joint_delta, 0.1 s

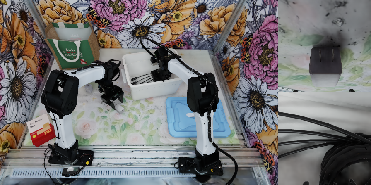R joints 23 128 105 -48 -2 -4, 466 -96 57, 30 15 -94, 46 -89 0, 40. L joints -22 111 78 -65 24 -73, 272 119 60, -26 -34 -90, 79 -61 0, 54. Camera -162 -7 844, 55 2 -83, 6 -100 2

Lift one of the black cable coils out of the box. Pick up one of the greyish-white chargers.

R500500500500500500499 L498516480545495470501
